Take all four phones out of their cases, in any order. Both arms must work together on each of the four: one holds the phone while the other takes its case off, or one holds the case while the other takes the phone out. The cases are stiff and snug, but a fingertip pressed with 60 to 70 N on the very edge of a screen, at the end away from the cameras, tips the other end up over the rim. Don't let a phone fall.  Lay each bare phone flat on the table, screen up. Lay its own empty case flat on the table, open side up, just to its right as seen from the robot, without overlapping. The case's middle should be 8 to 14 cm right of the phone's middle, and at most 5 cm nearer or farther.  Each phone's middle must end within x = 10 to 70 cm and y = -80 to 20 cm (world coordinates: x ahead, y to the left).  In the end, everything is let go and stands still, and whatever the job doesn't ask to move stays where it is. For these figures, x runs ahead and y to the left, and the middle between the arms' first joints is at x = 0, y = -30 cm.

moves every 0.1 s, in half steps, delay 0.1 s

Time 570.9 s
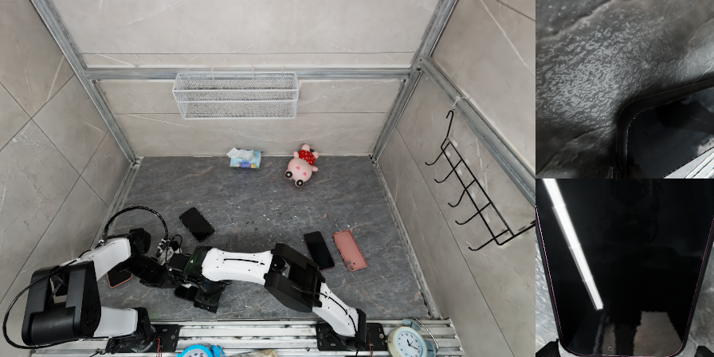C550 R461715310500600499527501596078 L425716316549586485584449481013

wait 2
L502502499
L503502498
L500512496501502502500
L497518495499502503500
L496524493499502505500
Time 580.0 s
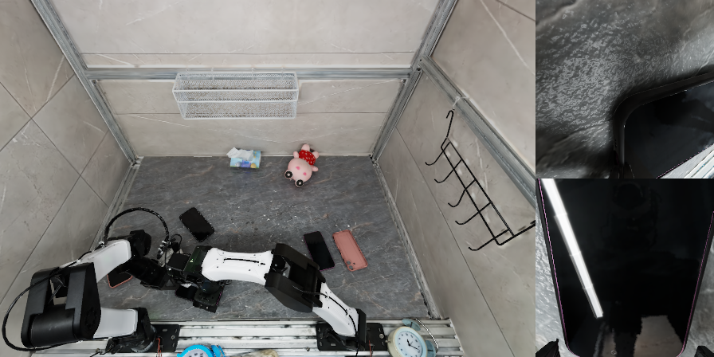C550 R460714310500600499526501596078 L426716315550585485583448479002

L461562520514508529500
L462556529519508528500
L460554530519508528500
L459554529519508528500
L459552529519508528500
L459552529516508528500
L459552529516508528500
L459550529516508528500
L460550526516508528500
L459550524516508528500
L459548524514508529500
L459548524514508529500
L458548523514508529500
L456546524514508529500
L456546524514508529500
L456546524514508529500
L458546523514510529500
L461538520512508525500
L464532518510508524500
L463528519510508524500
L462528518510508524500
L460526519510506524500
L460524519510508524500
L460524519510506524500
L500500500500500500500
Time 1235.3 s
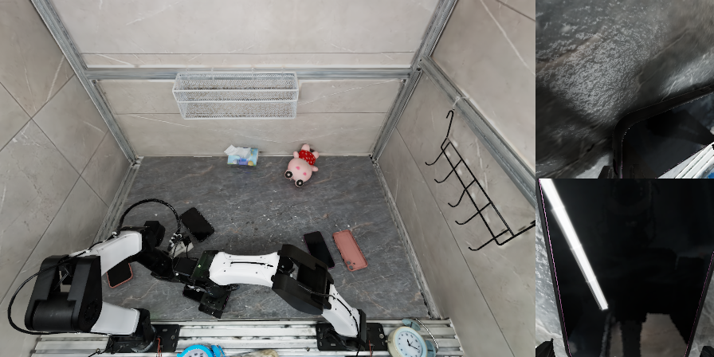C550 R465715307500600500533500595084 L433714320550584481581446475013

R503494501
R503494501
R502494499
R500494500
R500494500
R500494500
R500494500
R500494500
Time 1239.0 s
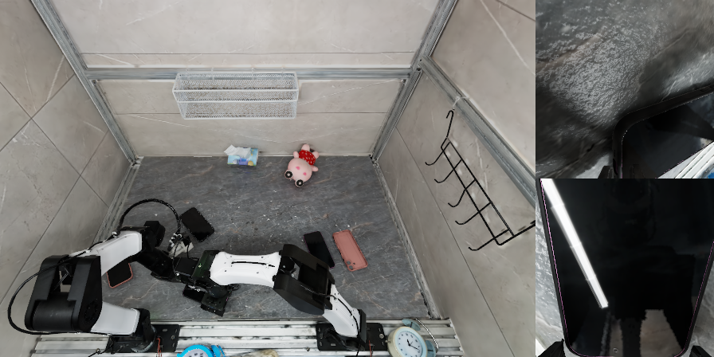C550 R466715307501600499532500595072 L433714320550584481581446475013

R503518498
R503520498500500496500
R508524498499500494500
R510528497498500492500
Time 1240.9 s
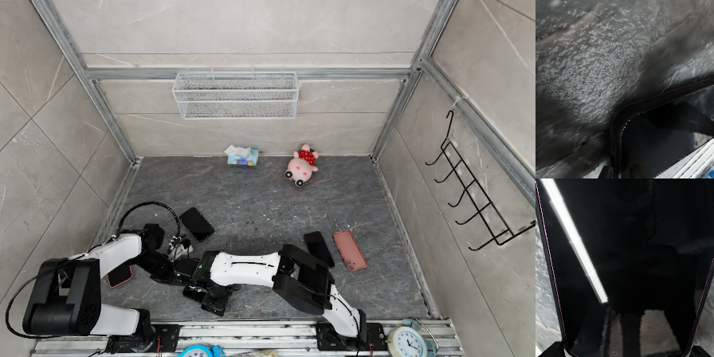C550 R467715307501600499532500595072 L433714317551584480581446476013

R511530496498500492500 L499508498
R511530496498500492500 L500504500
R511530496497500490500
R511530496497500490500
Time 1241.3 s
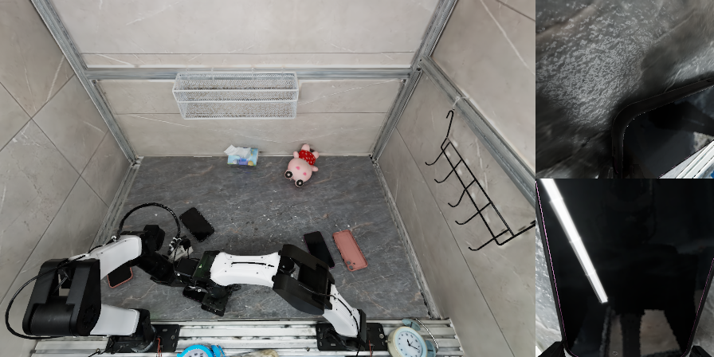C550 R467715307501600499532500595072 L433715317551584481581446476013

R512530497497500490500
R511530496498500492500
R511530496498500492500
R511530496498500492500
R512530497497500490500
R511530496497500490500 L498496508
R511530496497500490500 L498494513503502501500
R511530496498500492500 L499494514
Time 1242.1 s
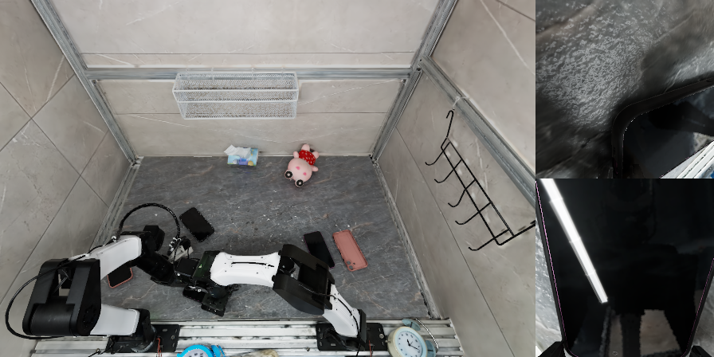C550 R467715307501600499532500595072 L433715317551584481580445476013

R511530496498500492500 L499496514
R511530496498500492500 L499498514
R511530496497500490500 L499498514
R511530496497500490500 L499496514
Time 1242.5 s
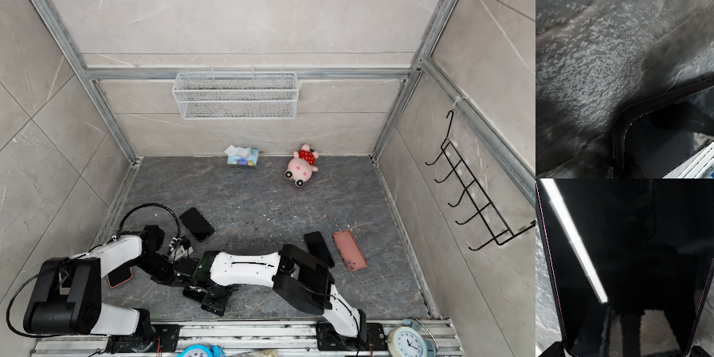C550 R467715307501600499532500595072 L433716317551584480580445476013

R511530496497500490500 L499496514
R511530496498500492500 L499496514
R511530496498500492500 L499496514
R511530496498500492500 L500496512
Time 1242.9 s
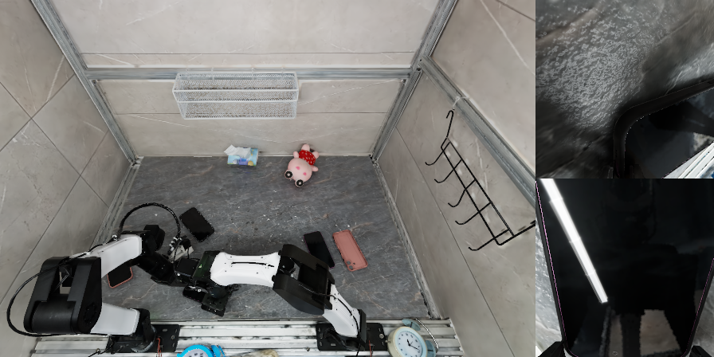C550 R467715307501600499532500595072 L433716317551584481580445475013

R512530497497500490500 L500498507
R512530497497500490500
R511530496497500490500
R511530496498500492500
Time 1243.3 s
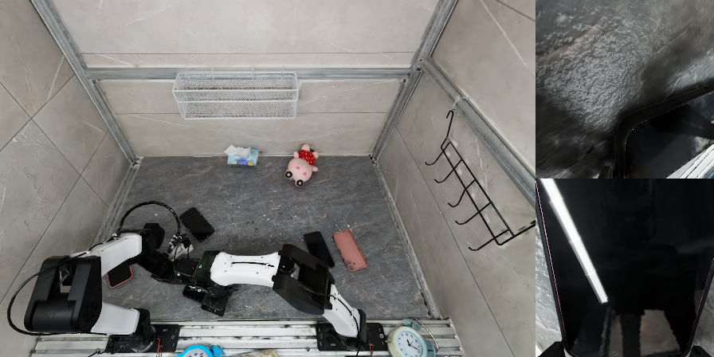C550 R467715307501600499532500595072 L433715318551584481580446475013

R511530496498500492500
R511530496498500492500 L502504496497502499500
R512530497497500490500 L505506493496504500500
R511530496497500490500 L504508491493502500500
R511530496497500490500 L502508492493502500500
R511530496498500492500 L503508489493502500500
R511530496498500492500 L504508486493502500500
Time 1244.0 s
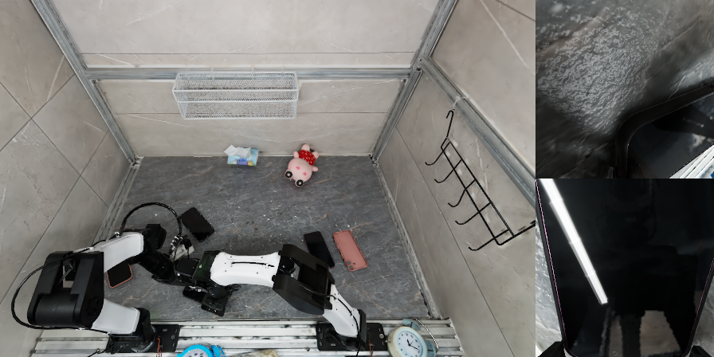C550 R467715307501600499533501595072 L433716318551583478580445476013

R511530496499500491500 L505512476491502501500
R512530497498500489500 L504514467488504500500
R512530497498500489500 L505516469489504502500
R512530497497500490500 L504518472491504501500
R511530498498500492500 L505524476494504501500
R511530498498500492500 L506530478497506502500
R512530497499500491500 L507534480498506501500
R512530497499500491500 L507540480499508503500
R512530497498500489500 L506544483501508502500
R512530497498500489500 L507550484504508502500
R512530497497500490500 L508548486504508502500
R511530498498500492500 L506546490506508503500
R511530498498500492500 L505544493506508503500
R512530497499500491500 L505544493506508503500
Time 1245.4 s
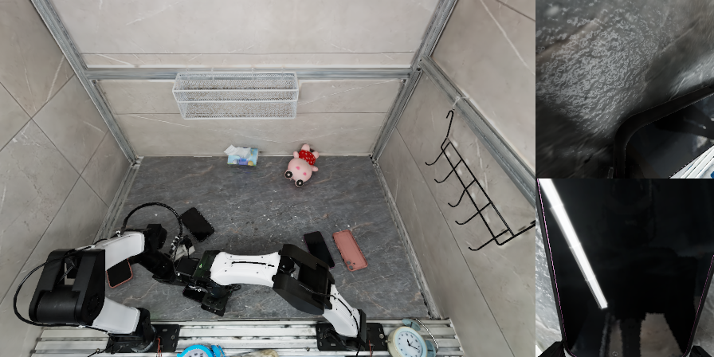C550 R467715307501600499533501595072 L434717318552583478579444476013

R512530497498500489500 L505544493506508503500
R512530497499500491500 L504544491506508506500
R512530497498500489500 L504544491506508506500
R512530497499500491500 L502544492506508506500
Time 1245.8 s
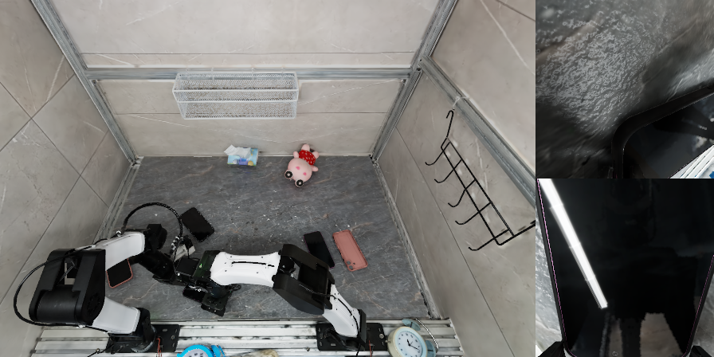C550 R467715307501600499533501595072 L434717318552582478579443475013

R512530497497500490500 L501546490506508506500
R512530497498500492500 L501546490506506506500
R512530497497500490500 L501546490506506506500
R512530497498500489500 L499548491507508508500
R512530497498500489500 L499550491505508509500
R512530497499500491500 L498550492505508509500
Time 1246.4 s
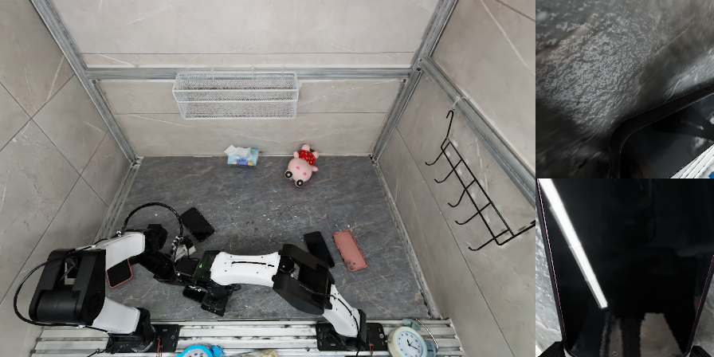C550 R467715307501600499533501595072 L434717318553582478578443475013

R511530498499500491500 L498550492505508509500
R511530498498500492500 L498550492505508509500
R512530497497500490500 L498550489505508509500
R512530497497500490500 L498550489505508509500
R512530497499500491500 L497550490505508509500
R511530496499500491500 L498550492505508509500
R512530497499500491500 L498550492505508509500
R512530497498500489500 L497550490505508509488
R512530497497500490500 L498550489505508509488
R512530497497500490500 L496546489505508509490
R512530497498500492500 L495548484503508510491
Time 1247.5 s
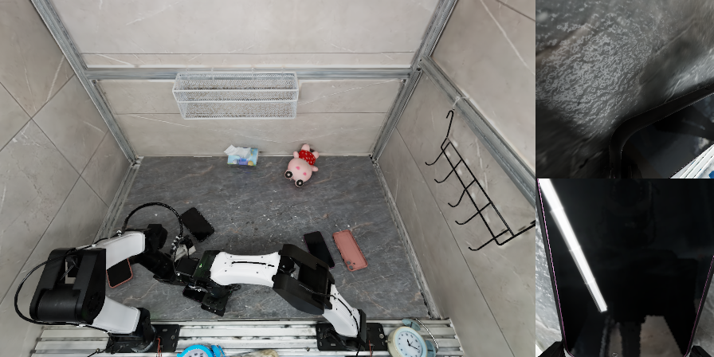C550 R467715307501600499533501595072 L434717318553582477578443475011

R512530497499500491500 L497544490505506509491
R512530497499500491500 L496546489505506509491
R512530497499500491500 L496546489503506510491
R512530497498500489500 L496546489503506510491
R512530497497500490500 L496546489503506510491
R512530497497500490500 L496546489503506510491
R512530497498500492500 L496546489503506510491
R511530498499500491500 L497546488503506510491
R512530497499500491500 L496546486503506510491
R512530497499500491500 L496546489503506510491
R512530497498500489500 L496546489503506510491
R512530497497500490500 L496546489503506510491
R512530497497500490500 L496546486503506510491
R512530497498500492500 L497546488503506510491
R512530497499500491500 L496546489503506510491
R512530497499500491500 L496546489503506510491
R512530497498500489500 L496546489503506510491
R512530497498500489500 L497546488503506510491
R512530497498500492500 L497546488503506510491
R511530498498500492500 L496546489503506510492
R512530497498500492500 L496546489503506510492
R512530497499500491500 L496546489503506510492
R512532497498500489500 L497546488502506508492
R512530497498500489500 L497546488502506508492
R512530497499500491500 L496546489503504510492
R512530497499500491500 L493546488503504510492
R512530497498500492500 L494546490503504510492
R512532497497500490500 L494546490502504508492
R512530497497500490500 L494546490502504508492
R512530497498500489500 L494546490503504510492
R512530497499500491500 L494546490503504510492
R512532497499500491500 L494546490503504510492
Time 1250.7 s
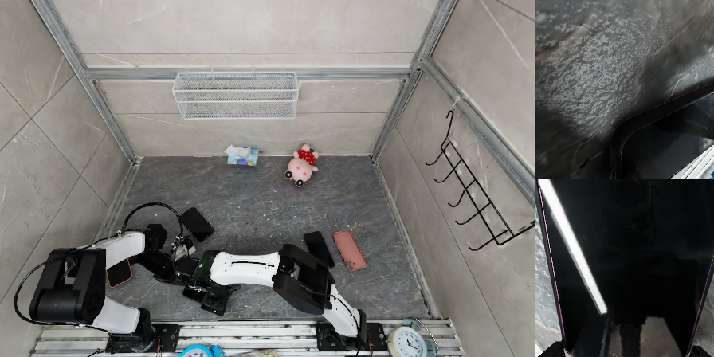C550 R467715307501600499533501595072 L434717318553582478578443474009

R512530497499500491500 L495546487503504510492
R512530497497500490500 L494546490503504510492
R512530497497500490500 L494546490503504510492
R512530497497500490500 L494546490503504510492
R512530497499500491500 L494546490503504510492
R512530497499500491500 L494546490502504508492
R512530497499500491500 L494546490503504510492
R512530497499500491500 L494546490503504510492
R512530497497500490500 L494546490503504510492
R512530497497500490500 L494546490503504510492
R512532497497500490500 L496546489502504508492
R512530497499500491500 L494546490503504510492
R512530497499500491500 L494546490503504510492
R512530497499500491500 L492546491503504510492
R512530497498500489500 L492546491503504510492
R512530497497500490500 L491546489502504508492
R512532497497500490500 L491546489503504510492
R512532497498500492500 L491546489502504511492
R511532496499500491500 L493546488502506511493
R512532497499500491500 L493548488502504511493
R512532497499500491500 L492548486502504511493
R512532497498500489500 L492546486502504511493
R512532497497500490500 L493546488502504511493
R512530497497500490500 L492546486502504511493
R512532497498500492500 L492548486502506511493
R512532497499500491500 L492548486502506511493
R512532497499500491500 L492546486502504511493
R512530497499500491500 L492546486502504511493
R512532497499500491500 L492546486502504511493
R512532497497500490500 L492548486502504511493
R512532497497500490500 L492546486502504511493
R512530497497500490500 L493546488502504511493
R512532497499500491500 L493546488502506511493
R512532497499500491500 L492548486502506511493
R512532497499500491500 L492546486502504511493
R512532497498500489500 L492546486502504511494
R512530497497500490500 L492546486502504511494
R512532497497500490500 L492548486502504511494
R512532497498500492500 L492548486502506511494
R512532497499500491500 L493548488502506511494
R512532497499500491500 L493546488502506511494
R512532497499500491500 L494546485502504511494
R512532497498500489500 L494546485502504511494
R512532497497500490500 L494548485502504511494
R512532497497500490500 L493548488502504511494
R512530497498500492500 L493548488502506511494
R512532497499500491500 L493546488503506510495
R512532497499500491500 L493548488502506511495
R512532497499500491500 L494548485502506511495
R512532497499500491500 L495548487502506511495
R512532497497500490500 L494548485502506511495
R512532497497500490500 L494548485502506511495
R512532497497500490500 L494548485502506511495
R512532497499500491500 L495548487502506511495
R512532497499500491500 L495546487502504511496
R512532497499500491500 L495548487502504511496
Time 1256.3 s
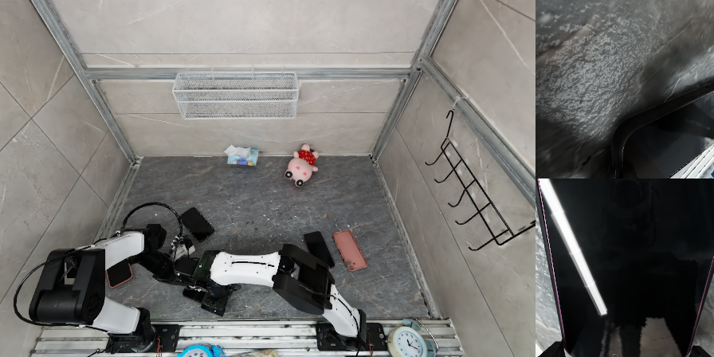C550 R467715307501600499532501595072 L434716318553582478578443473004

R512532497498500489500 L494548485502506511496
R512532497497500490500 L495548487503506510496
R512532497497500490500 L495548487503506510496
R512532497498500492500 L495546487503506510496
R512532497499500491500 L494546490503506510496
R512532497499500491500 L494546490503506510496
R512532497499500491500 L494546490503504510496
R512532497498500489500 L495548487502504511496
R512532497497500490500 L495548487502504511496
R512532497497500490500 L496548489503506510497
R512532497498500492500 L496546489503506510497
R512532497499500491500 L494546490503506510497
R512532497499500491500 L496546489503506510497
R512532497499500491500 L495548487502506508497
R512532497499500491500 L495548487501506509497
R512532497497500490500 L496548489502506508497
R512532497497500490500 L495548487501504509497
R512532497497500490495 L495548484501504509497
R512532497499500491495 L495548487501504509497
R512532497499500491495 L495548487501504509497
R512532497499500491508 L495548487503504510497
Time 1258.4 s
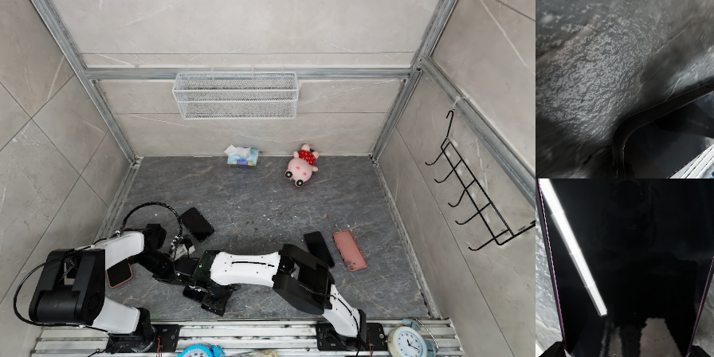C550 R467715307501600499532501595071 L434716318553582478578443473004

R512532497499500491500 L495548487501504509497
R512532497497500490500 L496548489503504510497
R512532497497500490500 L496546489503504510497
R512532497497500490500 L495548487502504508497
R512532497499500491500 L494548490503504510498
R512532497499500491500 L496548489503504510498
R512532497499500491500 L495546491503504510497
R512532497499500491500 L494546490503504510498
R512532497497500490500 L496548489503504510498
R512532497497500490506 L496548489503504510497
R512532497497500490500 L496548489502504508498
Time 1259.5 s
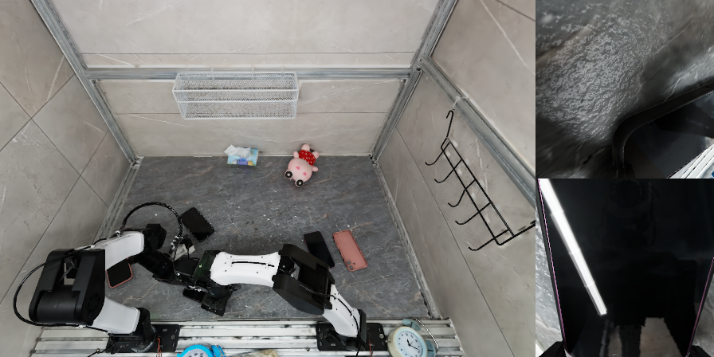C550 R467715307501600499532501595071 L434716318553582478578443473004

R512532497499500491500 L496548489502504508498
R512532497499500491500 L494546490503504510498
R512532497499500491500 L495546491503504510498
R512532497498500489500 L495546491503504510498
R512532497497500490500 L496548489503504510498
R512532497497500490500 L496548489503504510498
R512532497499500491500 L496546489503504510498
R512532497499500491500 L496548489503504510498
R512532497499500491500 L496548489503504510498
R512532497497500490500 L496548489501504509498
R512532497497500490500 L496548489501504509498
R512532497499500491500 L494546490503504510514
R512532497499500491500 L496548489503504510508
R512530497499500491500 L496548489502504508500
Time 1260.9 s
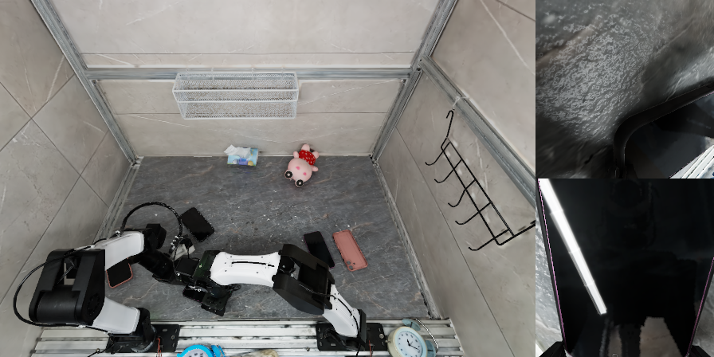C550 R467715307501600499532501595069 L434717318552582479578444473013

R513530499498500489506 L496544486501504509500
R512530497498500489500 L492546482499506510500
R512530497499500491506 L492544482499506510500
R511530498498500492500 L492542482499506510500
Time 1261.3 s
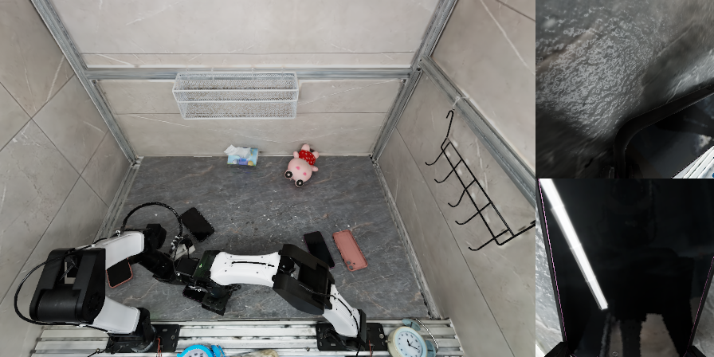C550 R467715307501600499532501595066 L434717318553582479578443473012

R511530498498500492506 L492544482499506510500
R512530497497500490500 L492544482499506510500
R512530497498500489506 L492544482499506510500
R512530497499500491500 L492542482499504510500
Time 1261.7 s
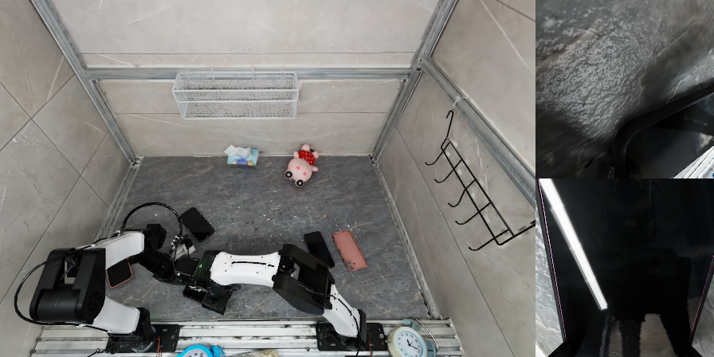C550 R467715307501600499532501595061 L434717318553582479578443473012

R512530497499500491506 L492542482499504510500
R512530497499500491500 L492542482499504510500
R512530497497500490500 L492544482499504510500
R512530497497502490500 L492544482499504510500
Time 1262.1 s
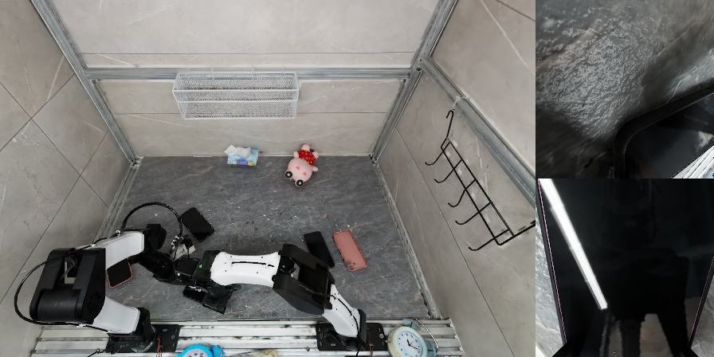C550 R467715307501600499532501595058 L434717318553582479578443473012

R512530497497502490500 L492544482499504510500
R511530496499500491500 L492544482499504510500
R511530496499500491500 L491544480499504510500
R512530497499500491500 L492544482499504510500
R512530497497502490500 L492544482499504510500
R512530497497502490500 L492544482499506510500
R512530497497502490500 L492544482499504510500
R511530496499500491500 L492544482499504510500
R511530496499500491500 L492544482499504510500
R512530497499500491500 L491544480499504510500
R512530497497502490500 L492528486500504507500
R512530497497502490500 L494514490499502505500
R512530497497500490500 L494500494499502503500
R512530497499500491500 L495488499500500500500
R511530496499500491500 L492478502502496503500
R512530497499500491500 L490468503502492508500
R512530497497502490500 L490472499502492508500
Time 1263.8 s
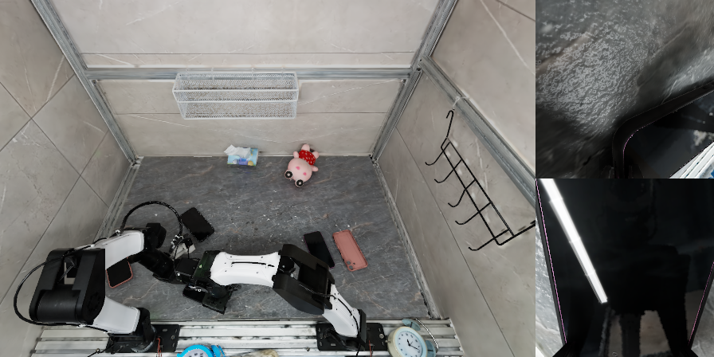C550 R467716307501600499532501595058 L434715319553582479577443472012

R512530497497502490500 L491484493497492506500
R512528497497502490500 L492496486492494507500
R511528496499500491500 L493500488491494505500
R510528497499500491500 L494500490493496504500
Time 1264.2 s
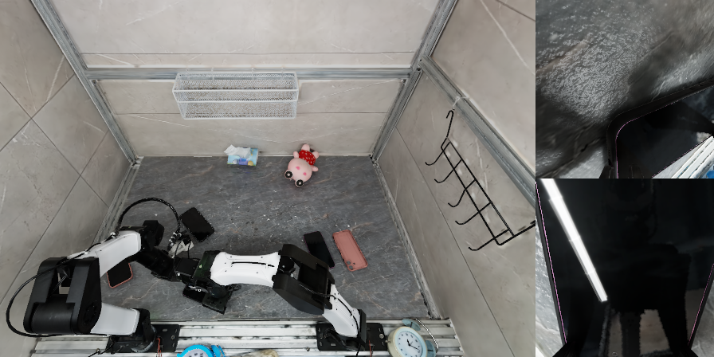C550 R467716307501600499532501595058 L433713320552583482579445472012

R511528498499500491500 L494500490495496503500
R511528498498502492500 L495500491495496503500
R511528498498502492500 L494500494
R512528497498502492500 L498500497
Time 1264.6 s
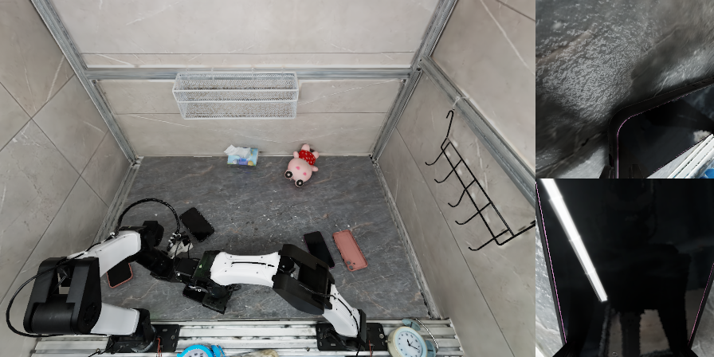C550 R467716307501600499532501595058 L433713319552584481580445475012

R512528497498500489500
R512528497498500489500
R512528497499500491500
R510528497498502492500
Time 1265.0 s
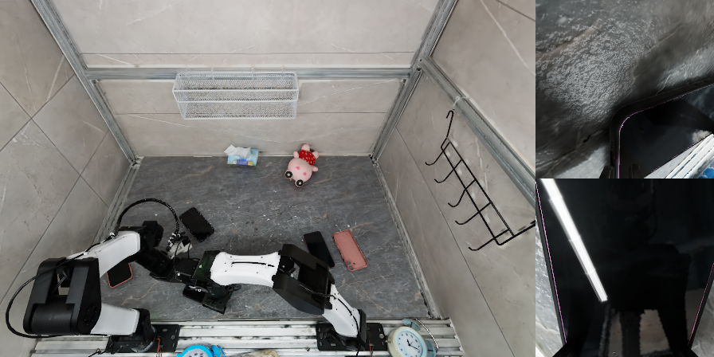C550 R467716307501600499532501595058 L433713319551584481580445476012

R511530498498502492500
R511530498498502492500 L502506499
R512528497499500491500 L503512498503502501500
R511528496499500491500 L503516498
R512528497498500489500 L503518498
R512528497497502490500 L503516501
R512528497498502492500 L504512502
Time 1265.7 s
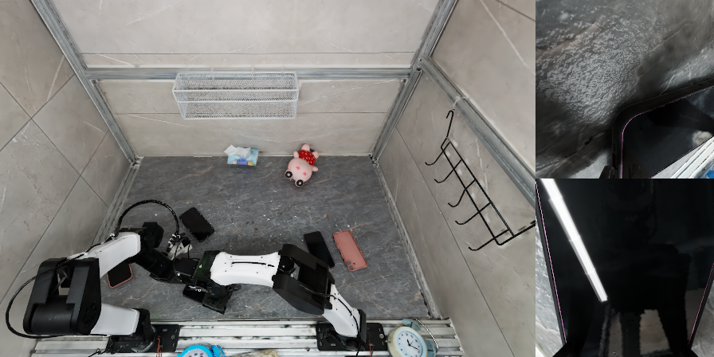C550 R467716307501600499532501595058 L433714319551584482580446476012

R510528497498500492500 L503512501
R510528497499500491500 L503510501
R512528497499500491500 L503510498
R512530497499502491500 L502510496
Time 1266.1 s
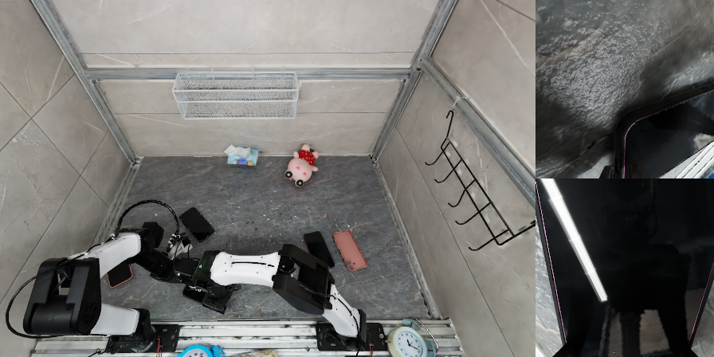C550 R467716307501600499532501595058 L433714319551584483581446475012

R512528497498502492500 L502510496
R512528497497502490500 L501508497
R512528497497502490500 L502504499
R512530497498500489500 L500502500
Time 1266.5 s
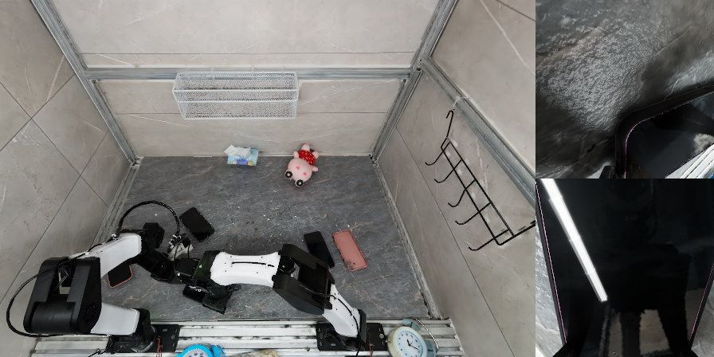C550 R467716307501600499532501595058 L433715319551584482580446475012

R510528497499500491500
R504510500500500496500
R498494501500500500500
R497490502
R495486503501502502500
R495488503
R494488501
R494488501
R495488503
R495488503
R495488503
R494488501
R492490502
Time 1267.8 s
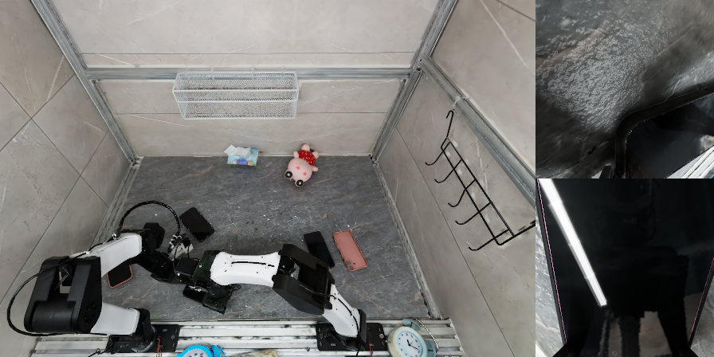C550 R467715307501600499532501595058 L433715319551584482580446475012

R492492502
R497496502
hold
R500500500501500502514
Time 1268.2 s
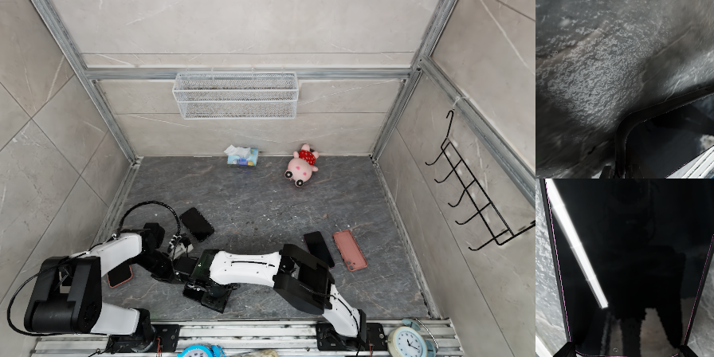C550 R466714307500600499532501595058 L433715319551584482580446475012

R500500500501500502514
R500500500501500502508
hold
hold
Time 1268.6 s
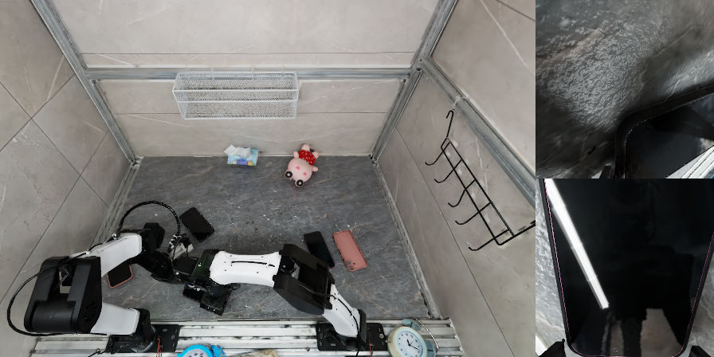C550 R466714307500600499533501595071 L433715319551584482580446475012

hold
hold
hold
R498496501
R498494501
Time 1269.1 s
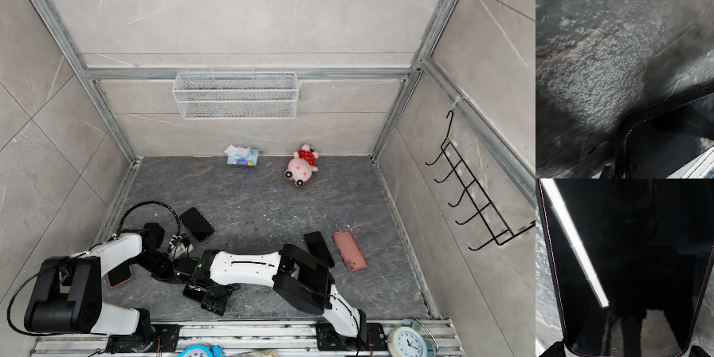C550 R467715307501600499533501595071 L433715319551584482580446475012

R498494501
R498494501
R498496501
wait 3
R498500501500500500516
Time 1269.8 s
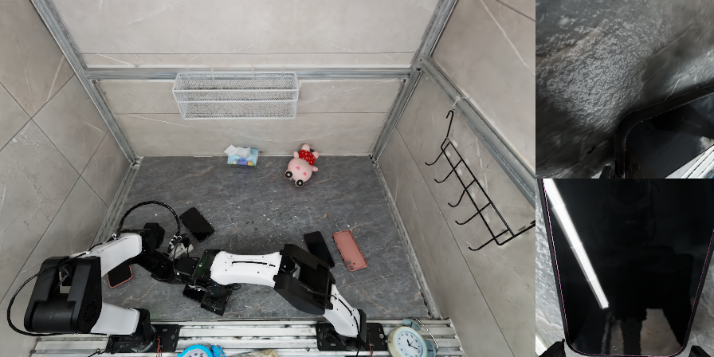C550 R466714307500600499533501595071 L433715319551584482580446475012

R497500499500500500516
R497500499500500500508
R497502499
R497504499
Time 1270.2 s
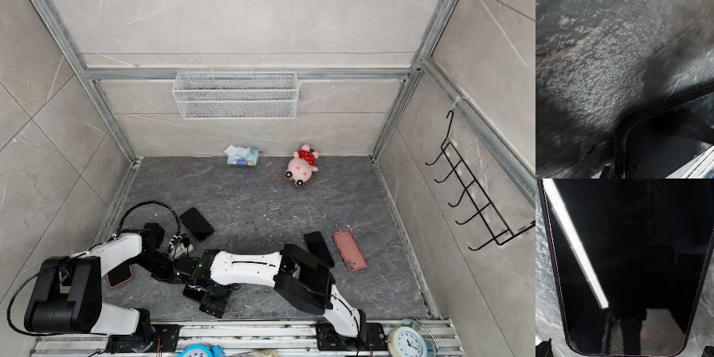C550 R466714307500600499533501594086 L433715319551584482580446475012

R497506499
R497512499
R499518498
R500518500
R503518498
R503514498
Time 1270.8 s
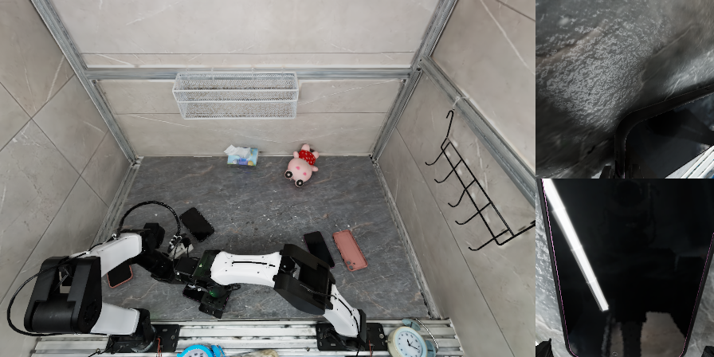C550 R466715307499600500533501594086 L433715319551584482580446475012

R505514497
R505514497
R505514497
R505512497
R503512498
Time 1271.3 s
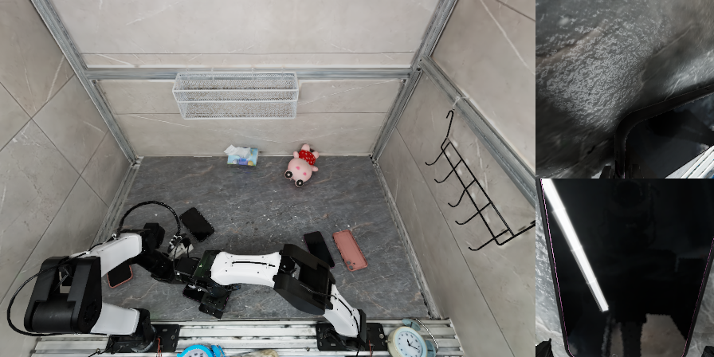C550 R466715307499600500533501594086 L433715319551584482580446475012

R503510498
R502510499
R502510499
R502510499
R502508499
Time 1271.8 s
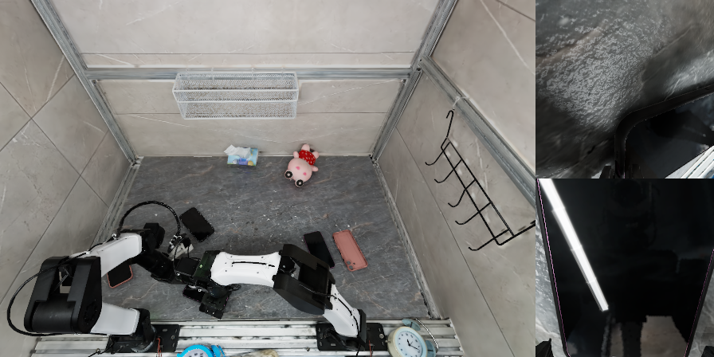C550 R466716307500600499533501594086 L433715319551584482580446475012

hold
hold
hold
R500500500500500500486
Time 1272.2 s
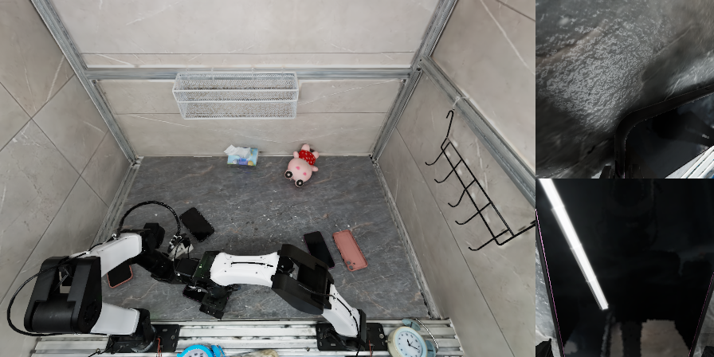C550 R466716307500600499533501594086 L433715319551584482580446475012

R500500500500500500486
R500500500500500500492
hold
hold
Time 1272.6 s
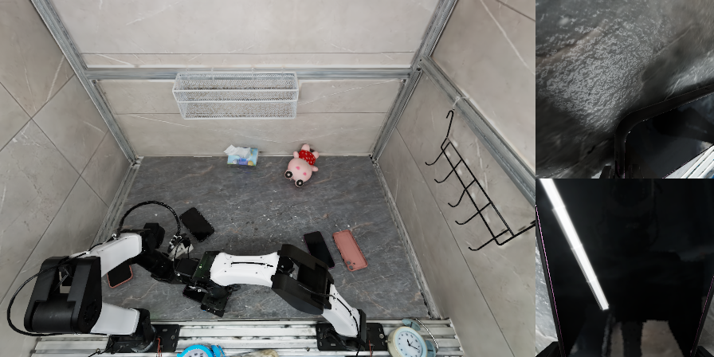C550 R466716307500600499533501594074 L433715319551584482580446475012

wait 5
R500500500500500500511
R500500500500500500511
R500500500500500500507
hold
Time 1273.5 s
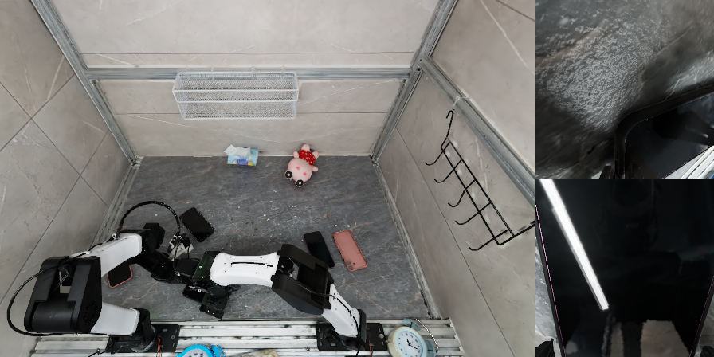C550 R466716307500600499533501594084 L433715319551584482580446475012

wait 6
R500492500
R500486500
R500484500
R498480501
R496480500
R496482500
R494480501
R494480501
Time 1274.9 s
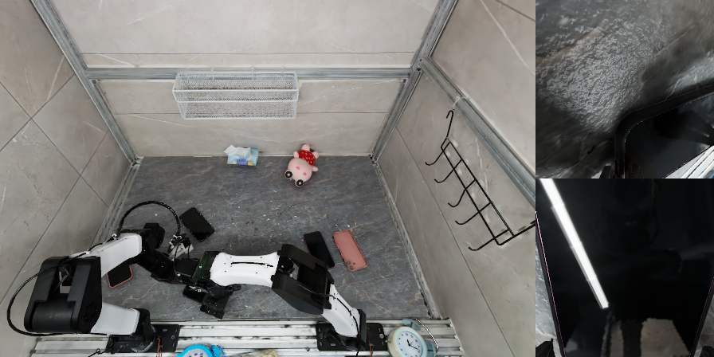C550 R467716307501600499533501594084 L433715319551584482580446475012

R494482501
R494482501
R494486501
R496488500
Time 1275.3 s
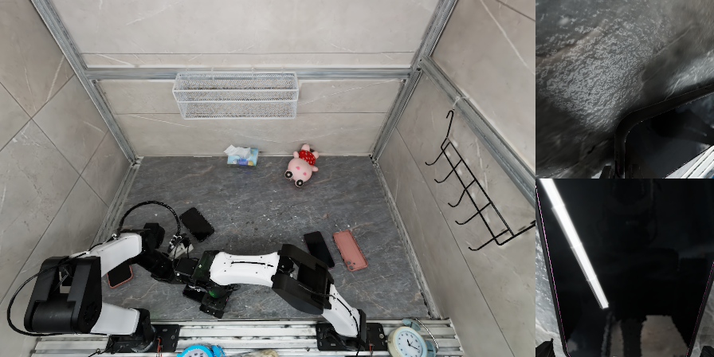C550 R466715307501600499533501594084 L433715319551584482580446475012

R498490501
R498492501
R498492501
R497492499
R498492501
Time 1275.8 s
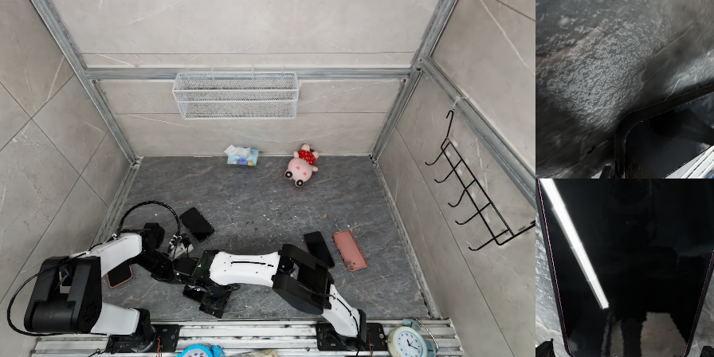C550 R466715307500600499533501594084 L433715319551584482580446475012

R498496501
hold
hold
R500502500500500500487
